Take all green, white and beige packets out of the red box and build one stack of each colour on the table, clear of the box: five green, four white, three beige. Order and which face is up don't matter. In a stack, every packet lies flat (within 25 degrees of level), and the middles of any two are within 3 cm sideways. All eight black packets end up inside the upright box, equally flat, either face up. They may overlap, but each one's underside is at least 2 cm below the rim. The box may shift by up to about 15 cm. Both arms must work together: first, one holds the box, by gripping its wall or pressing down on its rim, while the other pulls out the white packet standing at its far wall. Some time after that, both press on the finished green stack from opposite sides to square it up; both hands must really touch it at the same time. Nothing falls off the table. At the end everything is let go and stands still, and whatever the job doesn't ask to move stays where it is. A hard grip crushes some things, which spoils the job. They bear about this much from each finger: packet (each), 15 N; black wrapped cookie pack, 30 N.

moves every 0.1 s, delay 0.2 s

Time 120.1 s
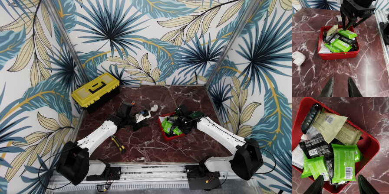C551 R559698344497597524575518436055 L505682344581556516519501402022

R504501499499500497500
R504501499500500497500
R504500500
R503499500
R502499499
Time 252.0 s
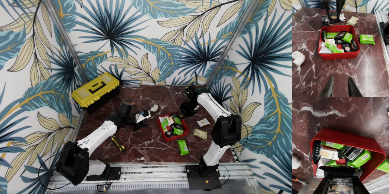C551 R568694366480598495548505413036 L504682344581556516519501402022

R526499524499505499500
R532500530500507499500
R527501523500506499500
R528502520499506499500
R528501522498506499500
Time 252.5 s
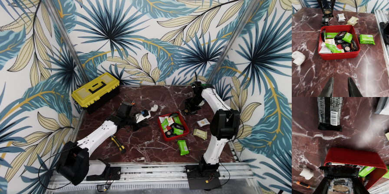C551 R578695376480598496541505409036 L504682344581556516519501402022

R533501530499507499500
R528502522499506499500
R524512515497507499500
R518517511495507499500
R517520513495507499500
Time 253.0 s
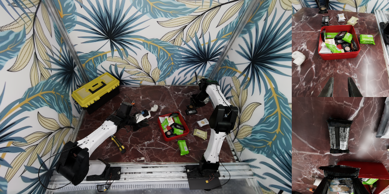C551 R590697386480598498530504405036 L504682344581556516519501402022

R517520513496508499500
R515513509497507499500
R510510507499506499500
R506509506500504498500
R505510505500503498500
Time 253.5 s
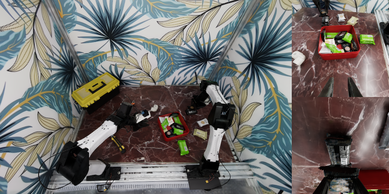C551 R595705390479598493524498403036 L504682344581556516519501402022

R504513505
R504514504
R504516504
R504516504
R504514504499502499500
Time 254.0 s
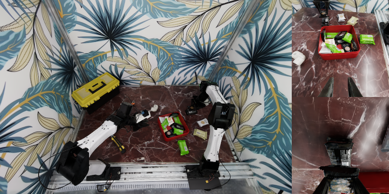C551 R595707390479598494522499402036 L504682344581556516519501402022

R504510505
R504508504
R504506504
R504504504
R504504504
